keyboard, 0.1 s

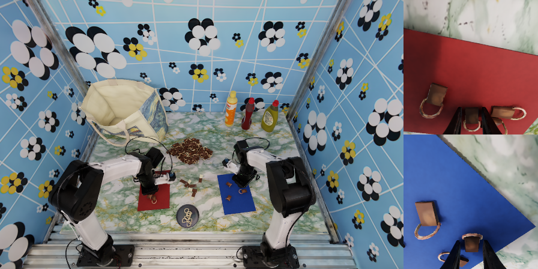R 180 869 413, 0 100 0, 70 0 72, 25. L -234 868 382, -1 100 0, 29 0 -96, 24. Camera 886, -1 77 63, 100 1 0

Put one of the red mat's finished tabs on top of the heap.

R> x2 L> x2
